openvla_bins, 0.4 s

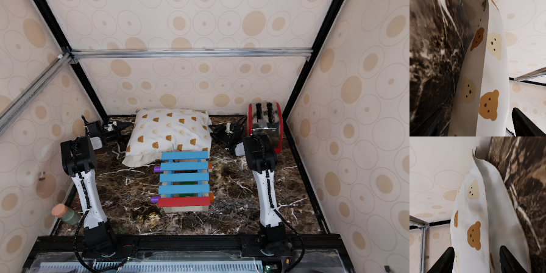R 39 -37 1094, -68 -39 62, 13 77 63, 55. L -421 -38 1085, 77 -33 54, 11 -77 -63, 80. Camera 866, 0 -64 -76

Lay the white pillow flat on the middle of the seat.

128 129 128 128 126 127 149 128 128 128 127 129 128 214
